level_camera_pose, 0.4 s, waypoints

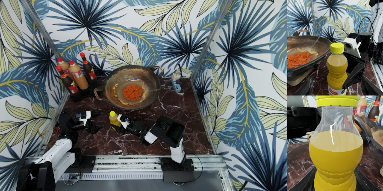R -156 765 351, -91 3 42, 42 1 91, 58. L -221 704 332, 95 0 31, 31 -2 -95, 79. Camera 902, 3 81 59, 100 -4 0
R461691338409503542542501591058 L445676333595500531531498405079

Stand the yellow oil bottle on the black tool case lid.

R461691338409502542542500591017
